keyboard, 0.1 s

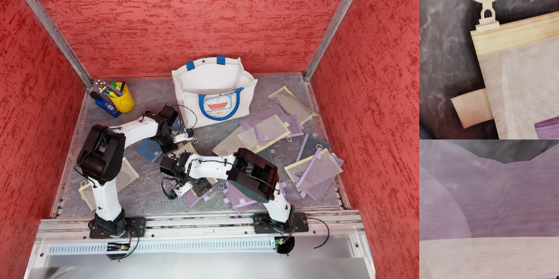R -50 914 291, 15 97 17, -61 -5 79, 91. L -168 920 438, 15 99 4, 37 -2 -93, 3. Camera 934, -1 88 47, 100 1 0

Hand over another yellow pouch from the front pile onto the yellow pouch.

R> a2 w2 L> r1 x1
